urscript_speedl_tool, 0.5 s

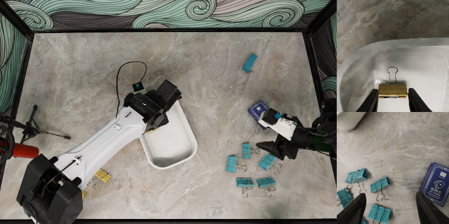R 287 646 131, -55 80 24, 51 9 86, 67. L -67 706 197, -9 97 22, 93 0 36, 44. Camera 753, -1 95 30, 100 1 0

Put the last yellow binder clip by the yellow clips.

speedl(in_tool([0.009, 0.089, 0.004, -0.19, -0.33, 0.31]), a=5) # right
rq_move(73) # right
speedl(in_tool([0.000, 0.002, -0.001, -0.01, 0.00, 0.01]), a=5) # left
rq_move(132) # left
